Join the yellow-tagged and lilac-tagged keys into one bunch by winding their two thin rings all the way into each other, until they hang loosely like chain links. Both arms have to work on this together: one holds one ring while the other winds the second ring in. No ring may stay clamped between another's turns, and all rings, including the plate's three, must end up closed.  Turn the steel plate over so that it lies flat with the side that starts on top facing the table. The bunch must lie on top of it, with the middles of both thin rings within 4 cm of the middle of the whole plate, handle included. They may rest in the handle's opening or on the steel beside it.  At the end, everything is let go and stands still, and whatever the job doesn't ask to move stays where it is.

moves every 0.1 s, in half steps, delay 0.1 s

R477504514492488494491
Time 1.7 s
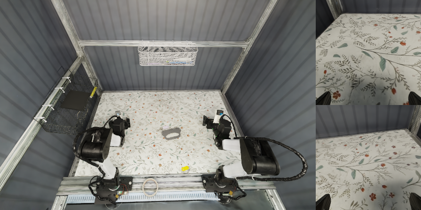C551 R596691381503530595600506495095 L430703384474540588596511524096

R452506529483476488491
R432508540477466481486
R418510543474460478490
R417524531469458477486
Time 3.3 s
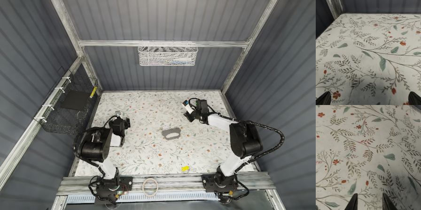C551 R552698392460571558572485568028 L430703384474540588596511524096

R415528456476446485500
R417530449476446487500
R417530442475446490500
R425530439475448492500
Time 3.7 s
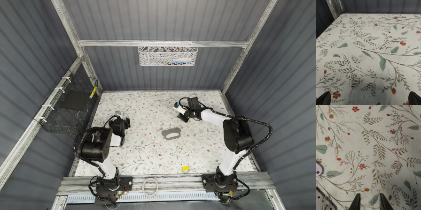C551 R539701388453579540551487585023 L430703384474540588596511524096

R434524442478452493500
R446520448480460495500
R465514459484472496500
R470512462485476498500
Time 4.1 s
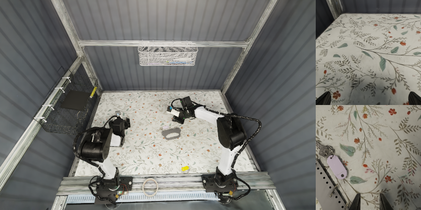C551 R529704382450583524532492594023 L430703384474540588596511524096

R473510466487478499500
R469508469487478499500
R471508468488480501500
R474506469488482501500
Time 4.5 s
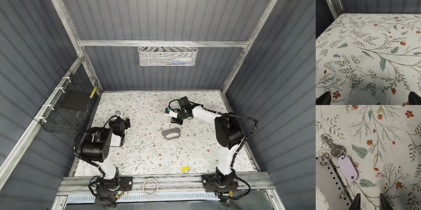C551 R527705379450585517524495597023 L430703384474540588596511524096

R476508471488482501500
R475506473488482501500
R475506473488484501500
R480506476490488501500
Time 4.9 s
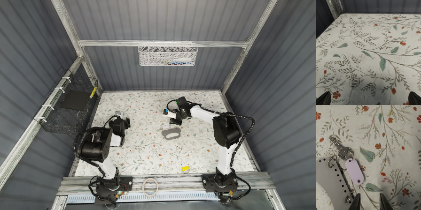C551 R524706377450585513519496598023 L430703384474540588596511524096

R486504479490490502500
R489504482492492502500
R490502486492494502500
R490504486492494502500
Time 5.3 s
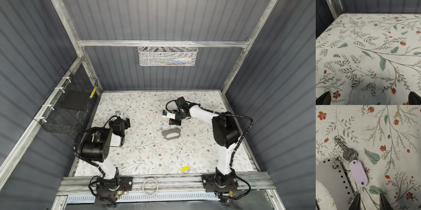C551 R523706376450586510515497599023 L430703384474540588596511524096

R490502486492494502500
R491504488492496502500
R493502489494496501500
R496500493
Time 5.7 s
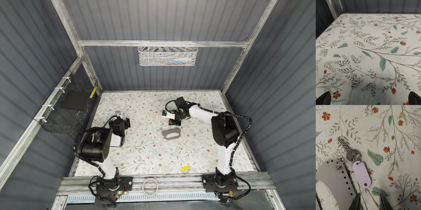C551 R522707375449586507514500599023 L430703384474540588596511524096

hold
hold
hold
hold
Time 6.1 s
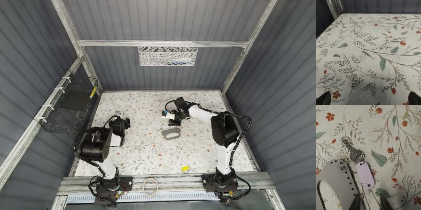C551 R522707374449586505513502599023 L430703384474540588596511524096

hold
R514482499502502508500 L520498499489512499490
R530464495500502516500 L543498499478522495490
R543448489500502523500 L562492501470532495486
R550430487502504526500 L572486507467540494491
R548420484505502530494 L574498500462542495486
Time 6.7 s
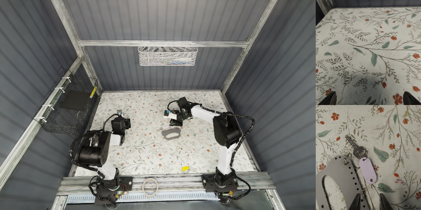C551 R524706373445583503513505599023 L434703383480547586598510517082

R543422475505500530494 L574512490457542494490
R542428469505500530495 L577514485455544495486
R543434466505500530500 L577510485455544495490
R543434465505500530500 L577502485457544494486
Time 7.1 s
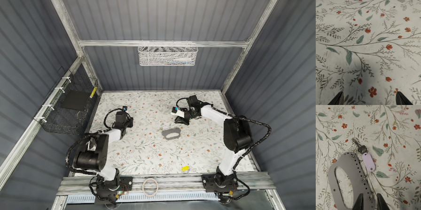C551 R533694371433574507515504599016 L445702385500563578600507494062

R539432467508500531500 L576500483457544494490
R538432464508500531500 L575510479455546495486
R537434460510500531500 L574520475453546493490
R539436457510500531500 L575524471453546493490
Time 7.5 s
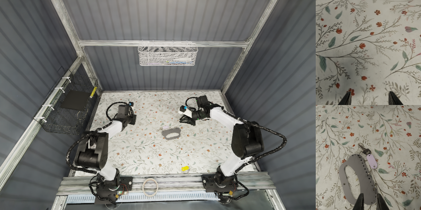C551 R540685368424564510516504599015 L456699386516574565596502474045

R536436456510500531500 L577520468453546493495
R524454465508498523500 L578516466455546493494
R510472475504498516500 L576514466455544493500
R501488481502498508500 L575516463455544493494
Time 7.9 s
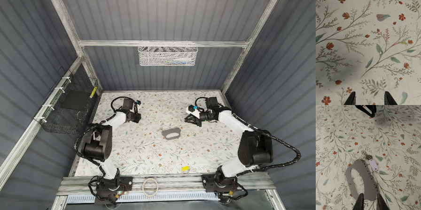C551 R545677364417553515518501598015 L467701385530585544589492455035

R502496483 L573516461455544493500
R503496487 L572514459453544493494
R503494489 L572512457452544491495
R502494491 L571510455452544491494
